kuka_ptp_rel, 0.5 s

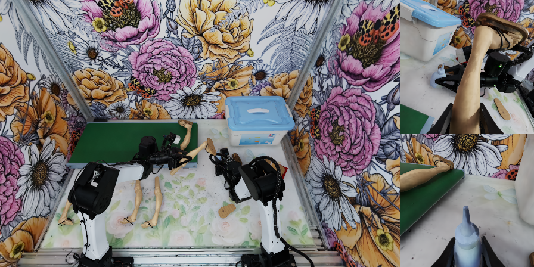R joints 17 126 41 73 -2 0, 467 -147 41, 92 33 -21, 34 -94 0, 29. L joints -20 117 63 38 61 -10, 395 -1 153, 13 -98 -13, -90 -17 41, 32. Camera -104 -49 901, 65 -1 -76, -1 -100 0

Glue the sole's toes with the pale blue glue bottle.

R: PTP_REL {A1 -0.18, A2 -10.03, A3 -5.54, A4 -6.66, A5 -2.41, A6 4.96}
R: GRIP(26.2)
L: GRIP(0.0)
